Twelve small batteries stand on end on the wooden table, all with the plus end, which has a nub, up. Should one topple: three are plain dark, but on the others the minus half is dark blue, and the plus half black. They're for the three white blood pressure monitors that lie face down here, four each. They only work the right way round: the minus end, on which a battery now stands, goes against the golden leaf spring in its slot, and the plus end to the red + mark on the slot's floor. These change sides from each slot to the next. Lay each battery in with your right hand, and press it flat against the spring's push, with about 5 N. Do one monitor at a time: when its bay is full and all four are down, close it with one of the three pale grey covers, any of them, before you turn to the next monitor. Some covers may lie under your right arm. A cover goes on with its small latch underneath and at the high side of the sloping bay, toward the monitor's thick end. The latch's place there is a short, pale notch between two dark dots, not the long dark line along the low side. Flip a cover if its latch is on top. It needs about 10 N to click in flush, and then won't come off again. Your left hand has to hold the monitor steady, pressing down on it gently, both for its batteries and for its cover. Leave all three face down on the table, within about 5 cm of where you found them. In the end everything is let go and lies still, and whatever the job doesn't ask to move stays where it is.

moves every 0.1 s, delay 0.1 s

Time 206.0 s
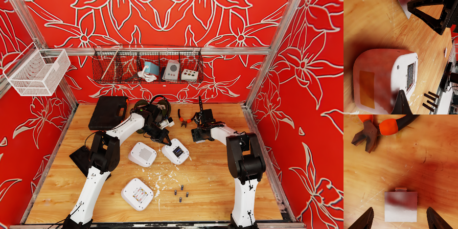C548 R537712399490588546597499523071 L497704379568569476553431450000

R502514500 L491521501500499508500
R502513500 L491521501500499508500
R501513500 L491521501500499508500
R501513499 L491521501500499508500
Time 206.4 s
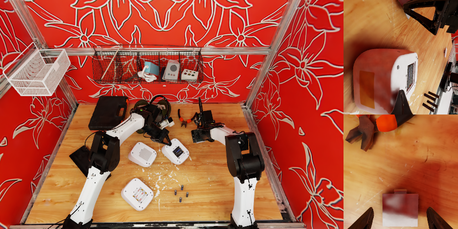C548 R538714399490588546597499523071 L497704379568569476553431450000

R501512499 L491521501500499508500
R501510499 L491521501500499508500
R501508499 L491521501500499508500
R501507499 L491521501500499508500
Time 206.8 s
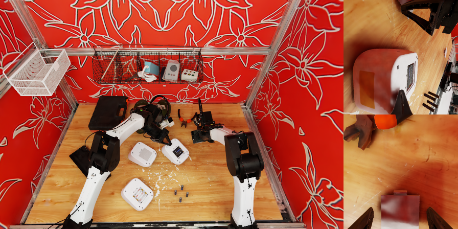C548 R538716399490588546597499523071 L497704379568569476553431450000

R501507499 L491521501500499508500
R501506498 L491521501500499508500
R501504499 L491521501500499508500
L491521501500499508500
